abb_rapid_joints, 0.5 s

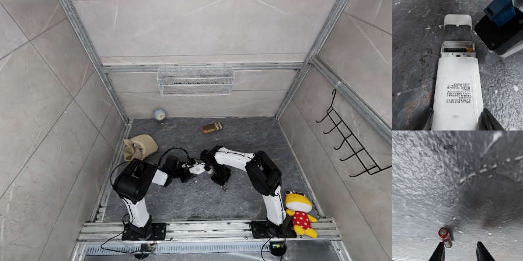R joints 44 121 84 -73 3 -3, 224 -97 30, -21 -27 -94, 75 -66 3, 35. L joints -22 106 31 30 34 29, 305 75 17, 33 -75 -58, -91 -40 0, 53. Camera -105 55 907, 63 0 -78, -1 -100 -1
T_ROB_R: MoveAbsJ [44.2,120.9,83.7,-72.9,2.8,-3.2], vmax, fine, tool0;
T_ROB_R: g_MoveTo 35.0;
T_ROB_L: MoveAbsJ [-22.3,105.6,31.3,30.4,34.3,28.8], vmax, fine, tool0;
T_ROB_L: g_MoveTo 53.0;

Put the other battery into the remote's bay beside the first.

T_ROB_R: MoveAbsJ [45.7,117.3,82.8,-72.0,1.6,-6.2], vmax, fine, tool0;
T_ROB_R: g_MoveTo 36.0;
T_ROB_L: g_MoveTo 39.7;
